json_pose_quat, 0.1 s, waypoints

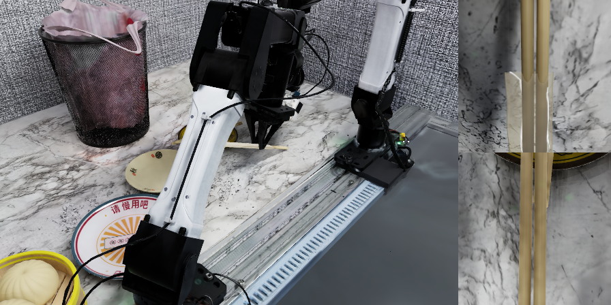R 272 -250 85, 8 41 -91, 98 -18 1, 9. L 150 -79 70, 0 26 -97, -100 1 0, 14. Camera -282 464 516, 57 -60 -57, -72 -69 0
{"right": {"position": [0.272, -0.250, 0.085], "rotation": [0.136, -0.749, -0.626, -0.167], "gripper": 0.009}, "left": {"position": [0.150, -0.079, 0.070], "rotation": [0.091, -0.699, 0.703, 0.091], "gripper": 0.014}}

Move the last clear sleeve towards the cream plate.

{"right": {"position": [0.271, -0.250, 0.085], "rotation": [0.138, -0.750, -0.626, -0.165], "gripper": 0.000}, "left": {"position": [0.150, -0.074, 0.066], "rotation": [0.102, -0.698, 0.701, 0.102], "gripper": 0.008}}
